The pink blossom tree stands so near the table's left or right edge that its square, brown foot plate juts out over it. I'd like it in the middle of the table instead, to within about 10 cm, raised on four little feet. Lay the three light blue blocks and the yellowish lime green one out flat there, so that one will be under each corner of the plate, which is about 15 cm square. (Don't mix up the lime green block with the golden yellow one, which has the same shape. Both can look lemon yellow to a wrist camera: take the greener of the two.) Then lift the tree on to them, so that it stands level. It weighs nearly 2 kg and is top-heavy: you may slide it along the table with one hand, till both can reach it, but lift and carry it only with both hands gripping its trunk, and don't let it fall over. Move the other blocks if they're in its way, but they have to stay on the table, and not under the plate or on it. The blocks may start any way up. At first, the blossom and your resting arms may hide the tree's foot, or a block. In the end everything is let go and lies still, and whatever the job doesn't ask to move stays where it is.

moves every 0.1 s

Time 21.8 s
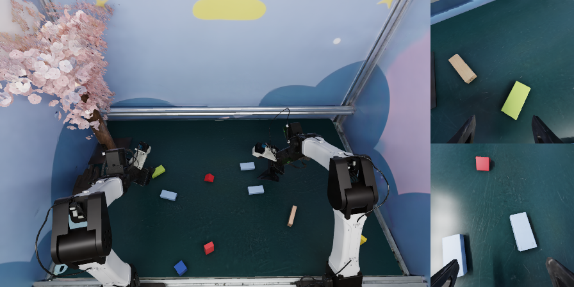C551 R543707387430571511514498599095 L432703386523569569590511458064

R514461504514520522500 L512510496481527504500
R515458504514520522500 L511509494481526504500
R515457503515519522500 L510509492480526504500
R517456503515519522500 L510509491480525503500
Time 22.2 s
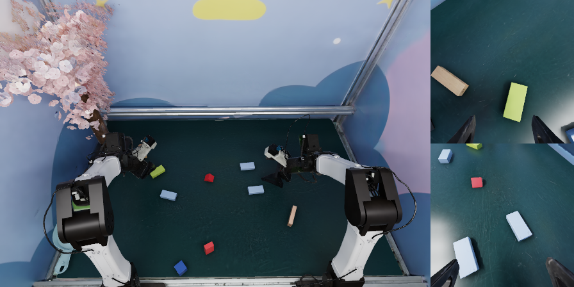C551 R548702383422556529534498594095 L433703390532580552577510437064

R517456502515519521500 L509508490481524503500
R517456502514519521500 L509508486483520501500
R516458502514517519500 L509507484486515499500
R514460504513514516500 L509506483489511498500
